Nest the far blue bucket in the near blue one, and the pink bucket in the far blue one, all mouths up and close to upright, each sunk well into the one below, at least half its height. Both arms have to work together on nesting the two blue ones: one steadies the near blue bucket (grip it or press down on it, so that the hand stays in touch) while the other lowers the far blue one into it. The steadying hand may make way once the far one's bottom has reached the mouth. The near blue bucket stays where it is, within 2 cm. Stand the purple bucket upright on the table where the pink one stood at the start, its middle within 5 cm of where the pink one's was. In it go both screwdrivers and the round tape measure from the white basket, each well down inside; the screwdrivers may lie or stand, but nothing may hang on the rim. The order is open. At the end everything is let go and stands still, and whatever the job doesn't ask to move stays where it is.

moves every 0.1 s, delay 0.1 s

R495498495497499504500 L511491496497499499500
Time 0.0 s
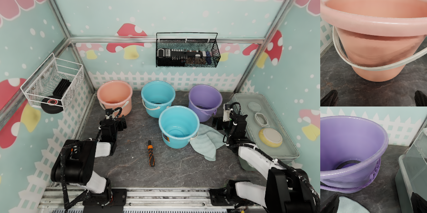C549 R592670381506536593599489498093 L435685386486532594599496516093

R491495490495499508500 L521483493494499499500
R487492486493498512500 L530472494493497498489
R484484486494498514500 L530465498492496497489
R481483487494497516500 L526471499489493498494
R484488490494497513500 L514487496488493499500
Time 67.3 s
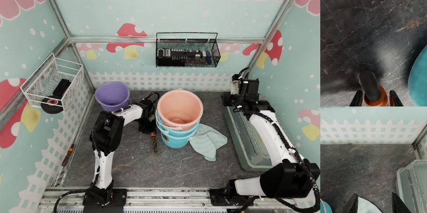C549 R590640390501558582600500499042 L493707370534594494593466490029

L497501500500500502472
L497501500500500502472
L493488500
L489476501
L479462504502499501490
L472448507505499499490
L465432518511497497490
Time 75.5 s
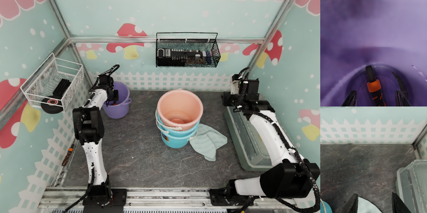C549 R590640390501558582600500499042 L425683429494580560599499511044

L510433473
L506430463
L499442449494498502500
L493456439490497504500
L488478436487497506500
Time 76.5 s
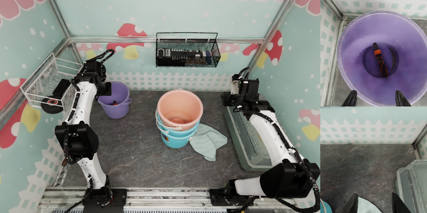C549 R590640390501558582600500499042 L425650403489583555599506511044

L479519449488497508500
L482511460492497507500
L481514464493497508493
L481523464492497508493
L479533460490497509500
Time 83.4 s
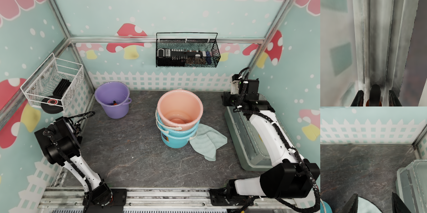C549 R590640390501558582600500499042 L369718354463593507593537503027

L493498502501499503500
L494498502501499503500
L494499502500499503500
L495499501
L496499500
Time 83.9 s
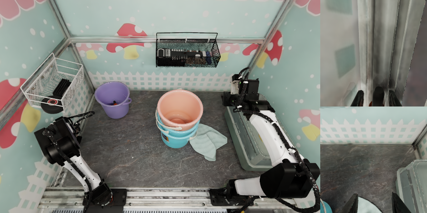C549 R590640390501558582600500499042 L368718354461592507592538504027

L497498501
L498498501
L499499501
hold
hold
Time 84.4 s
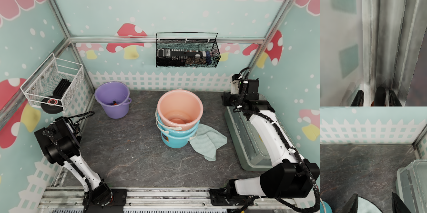C549 R590640390501558582600500499042 L367717354460591507592540504027

hold
L501500501500500500474
L501500500500500500473
L501500500500500500487
L500500500501500500487
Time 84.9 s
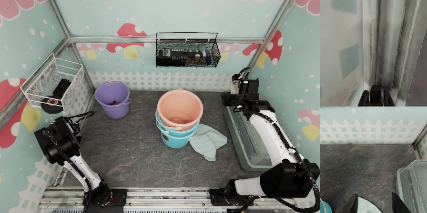C549 R590640390501558582600500499042 L367717354460591507592540504014

L500500500500500500487
L504488500
L508476500
L511461498501500502490
L512447497503501505490
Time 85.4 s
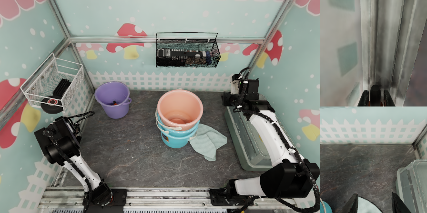C549 R590640390501558582600500499042 L368713354460592506592540503014

L514444495504502513490
L516451490504502519490
L527467492503502519490
L533476498503500518490
L527479506505499516490
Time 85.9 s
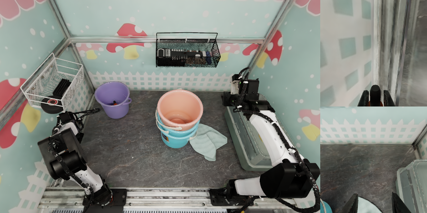C549 R590640390501558582600500499042 L377699353446583513584555499014

L530470513510498511490
L534460517513497507490
L537448521516498502490
L537441524517499498490
L531436527518499495490
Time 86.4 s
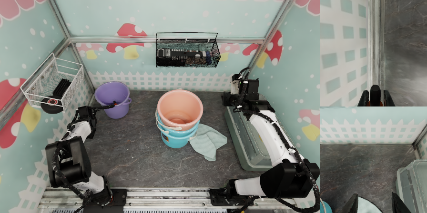C549 R590640390501558582600500499042 L394684365441576528580560505014

L530437528516499493490
L532445532514501491490
L535451535513503489490
L534458539511503488490
L533463541509504488490
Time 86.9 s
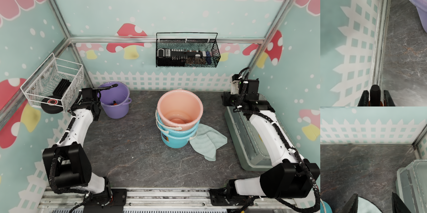C549 R590640390501558582600500499042 L404662380447573544584552514014

L532462544509504488490
L531460544510504488490
L530458545510505488490
L529459545510505488490
L530462547510505488490
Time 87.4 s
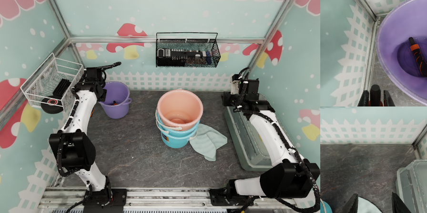C549 R590640390501558582600500499042 L414645401459571558590540516014

L531465548510506488490
L529477544508506488490
L527489540507505488490
L520498524503504490490
L517512521502503490490
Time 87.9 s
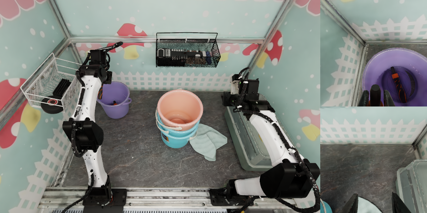C549 R590640390501558582600500499042 L423636420470567568595527515014

L516521521501503490490
L515523523502503490490
L514531523502503490490
L512536520502503490490
L510539516502502490490
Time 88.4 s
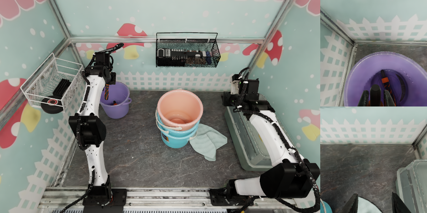C549 R590640390501558582600500499042 L426648425478572566597518513014

L508524513504502492490
L507520512505502493490
L506521512505502493490
L505529510504502492490
L504533508503501491490
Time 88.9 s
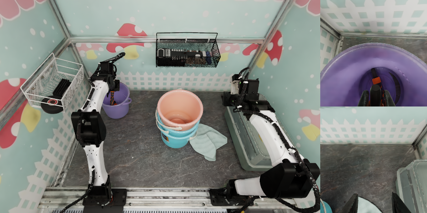C549 R590640390501558582600500499042 L429665427485576563599512510014

L502533507503501491490
L501527508504501492490
L502524508504501493490
L503522508504501494490
L503521507503501494490
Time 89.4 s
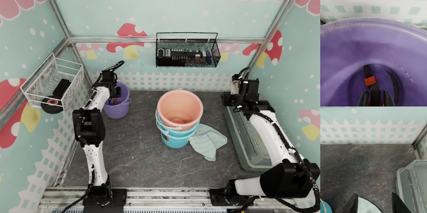C549 R590640390501558582600500499042 L429678427490578562599505510014

L502519506502501495490
L501516505502500495490
L500513504502500496490
L500512503502500496490
L500512503501501496490
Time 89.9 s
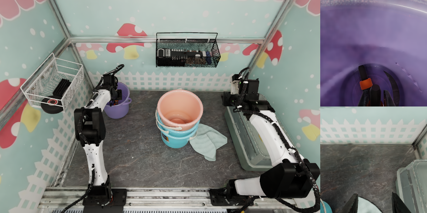C549 R590640390501558582600500499042 L430684428493578562599502510014

L500512503501501496490
L501513502501501496490
L501514501500501496490
L502514501500501497490
L503514500499501497490
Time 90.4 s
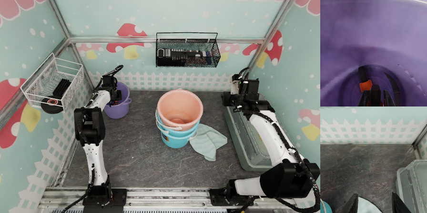C549 R590640390501558582600500499042 L429685429493578562599500510014

L503514500499501497490
L503514500499501497490
L503513500499501497490
L503513500499501497490
L503513500499501497490
L503512500499501497490
L503511499
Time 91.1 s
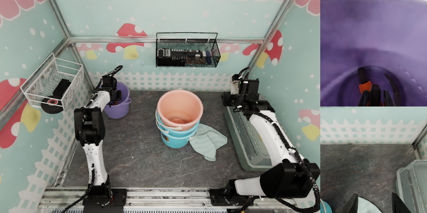C549 R590640390501558582600500499042 L429686429495577564600499510014

L504508497
L504505495
L502503496
L502500496
L501499497
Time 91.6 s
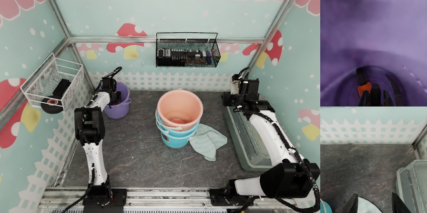C549 R590640390501558582600500499042 L429688429496578563599497510014

L501499497
L501498498
L501498498
L500497499
L499496501
L499496501
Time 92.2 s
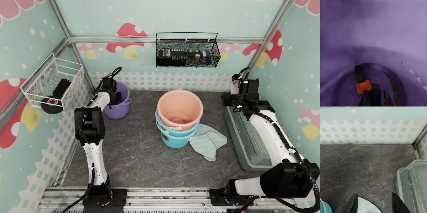C549 R590640390501558582600500499042 L429689428497579561599496510014

L499496501
L499496501501500502524
L499496501501500502524
L499495502501500501519
L497494503
L496494504
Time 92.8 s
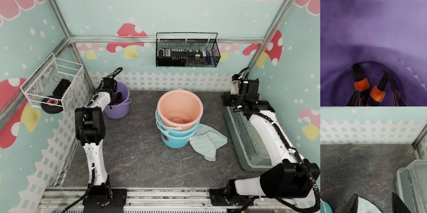C549 R590640390501558582600500499042 L430690428497580560599496509037

L496494504503499501500
L496479505502499501500
L496465505
L495443500
L495432492500500501500
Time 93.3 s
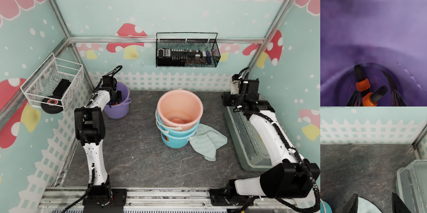C549 R590640390501558582600500499042 L430682430497578562599497510037

L495430475499500500500
L495427462
L494429452501503506500
L494428451504506511500
L494435452506509517500
